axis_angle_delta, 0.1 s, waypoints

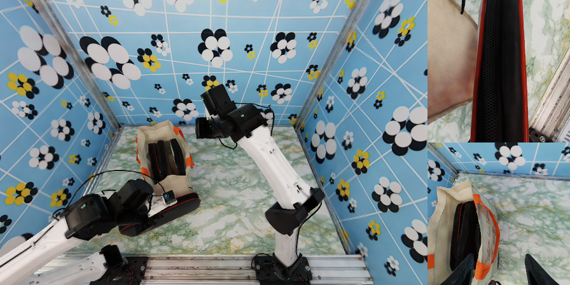R 383 -20 349, 57 39 -72, 28 -92 -27, 58. L 145 141 182, 29 -33 -90, -89 -44 -13, 25. Camera -46 -52 798, 64 0 -77, 0 -100 0

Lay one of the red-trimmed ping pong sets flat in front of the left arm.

right position: -0.6 5.1 -4.4; rotation: 0.17 0.92 0.35 8.2; gripper: 5.8
left position: -3.1 7.4 0.4; rotation: 0.49 0.02 -0.87 19.9; gripper: 0.0
